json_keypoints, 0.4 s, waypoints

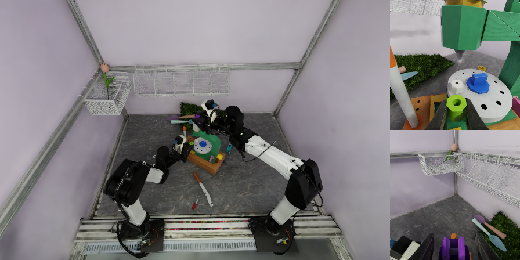R 406 40 343, 54 83 -12, 83 -55 -2, 48. L 374 76 156, 67 -73 -8, -73 -68 7, 21. Camera -113 59 888, 63 -1 -78, -2 -100 0
{"right": {"points": [341.1, -59.2, 357.6, 378.1, 59.1, 343.4, 434.9, 21.6, 342.3]}, "left": {"points": [293.4, 164.4, 166.2, 359.4, 62.5, 157.9, 389.1, 90.0, 155.1]}}

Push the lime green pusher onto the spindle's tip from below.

{"right": {"points": [341.1, -59.3, 357.4, 377.8, 59.1, 343.1, 435.2, 21.3, 342.0]}, "left": {"points": [299.9, 161.2, 176.5, 366.7, 60.1, 176.6, 392.4, 82.8, 176.3]}}
